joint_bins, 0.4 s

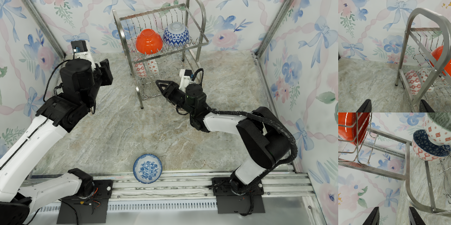R joints 36 96 43 48 -11 69, 373 4 204, 69 72 -9, 19 -30 -94, 34. L joints -27 63 64 -17 -28 -15, 357 206 349, 96 1 -27, 5 -99 12, 53. Camera -105 -19 836, 48 -2 -88, -2 -100 1

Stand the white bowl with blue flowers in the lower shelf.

157 103 118 95 161 109 95 128 128 128 128 128 128 148
